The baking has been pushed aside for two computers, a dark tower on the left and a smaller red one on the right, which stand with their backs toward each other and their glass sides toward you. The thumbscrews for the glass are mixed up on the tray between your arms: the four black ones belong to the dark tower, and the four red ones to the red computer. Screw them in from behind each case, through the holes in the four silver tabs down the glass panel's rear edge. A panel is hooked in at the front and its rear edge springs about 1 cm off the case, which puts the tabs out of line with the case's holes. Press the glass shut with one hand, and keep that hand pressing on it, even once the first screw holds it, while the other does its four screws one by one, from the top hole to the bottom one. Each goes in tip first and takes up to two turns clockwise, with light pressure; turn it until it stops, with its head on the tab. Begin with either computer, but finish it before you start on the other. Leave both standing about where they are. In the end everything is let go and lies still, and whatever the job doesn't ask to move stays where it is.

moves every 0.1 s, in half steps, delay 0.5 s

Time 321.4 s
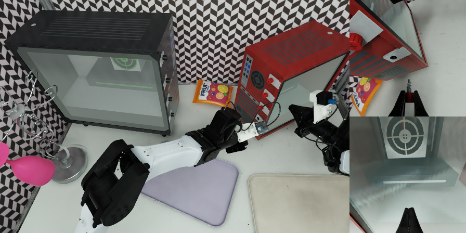C550 R586644377454510588589501546000 L549657364565552555527552419013

R500500500 L514460530511490494500
L512462525511490494500
L507464519509492495490
L504466518509492495490
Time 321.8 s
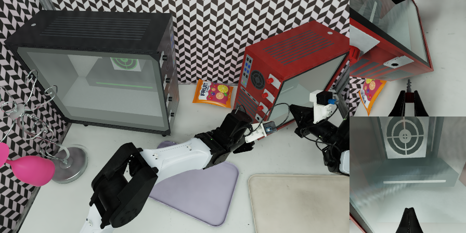C550 R586644377454510588589501546000 L552658365559551562530558424013

L506464517509494493504
L506464517511494492500
L506462517511494492500
L506466515509494493490
